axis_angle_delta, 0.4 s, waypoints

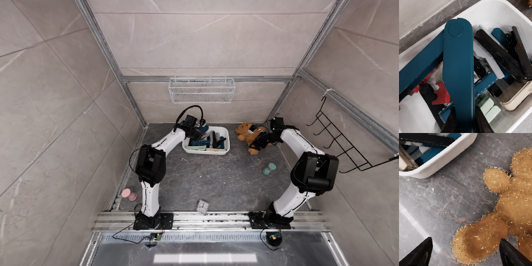R 418 -308 141, 34 35 -87, 72 -70 -1, 79. L 483 65 141, 45 -40 -79, -67 -74 -1, 17. Camera -47 65 801, 64 0 -76, -1 -100 0

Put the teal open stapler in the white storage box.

right position: 0.0 0.0 0.0; rotation: 0.92 0.08 0.38 0.1; gripper: 8.0
left position: 0.9 -1.4 -0.7; rotation: -0.08 0.40 -0.91 2.7; gripper: 0.0
